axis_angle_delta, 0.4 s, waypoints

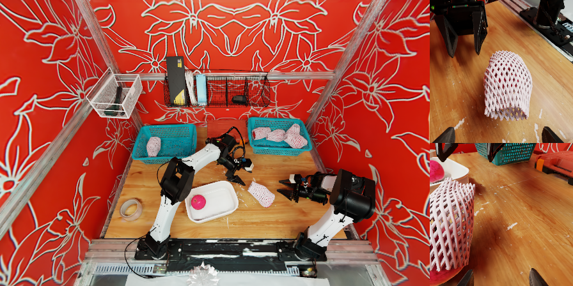R 272 -264 64, 38 89 -26, 92 -40 -1, 47. L 288 -85 125, -40 -75 -53, -87 49 -3, 77. Camera -126 57 875, 64 1 -77, 1 -100 -1

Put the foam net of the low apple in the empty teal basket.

right position: 0.0 0.0 0.0; gripper: 4.6
left position: -1.0 0.0 -0.7; rotation: 0.08 0.97 -0.22 4.0; gripper: 7.8
